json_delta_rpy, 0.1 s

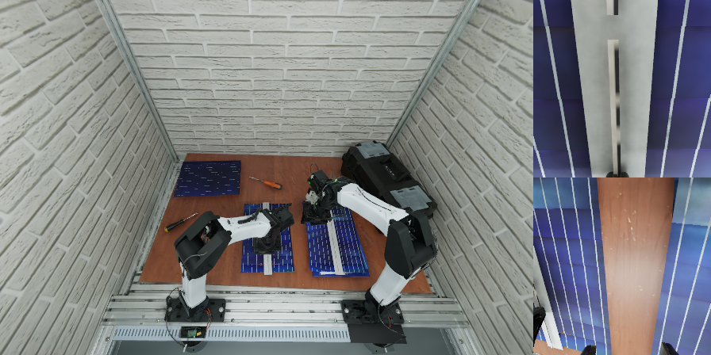R 288 -102 110, -2 30 -95, 2 -95 -30, 39. L 203 58 20, -1 1 -100, 4 -100 -1, 3. Camera -122 63 878, 64 0 -77, 1 -100 0

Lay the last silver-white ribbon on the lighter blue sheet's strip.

{"right": {"grip": 0.43}, "left": {"position": {"x": -0.4, "y": 1.0, "z": -0.2}, "grip": 0.19}}
